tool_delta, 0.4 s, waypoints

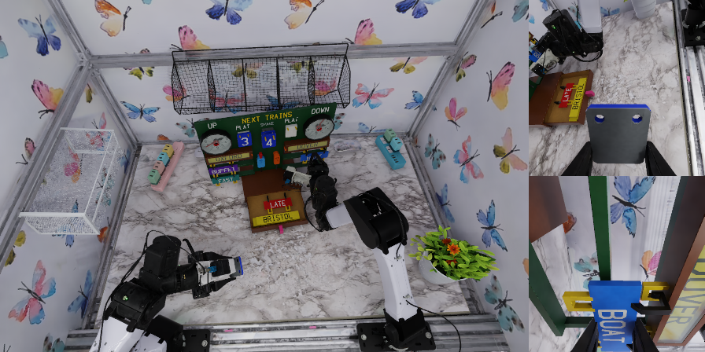R 159 832 646, -2 0 100, 0 -100 0, 31. L -105 734 227, 78 53 33, 21 27 -94, 43. Camera 945, -2 82 57, 100 2 0

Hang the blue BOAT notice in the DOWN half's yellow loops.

R501500504500501500489 L500500500500500500488
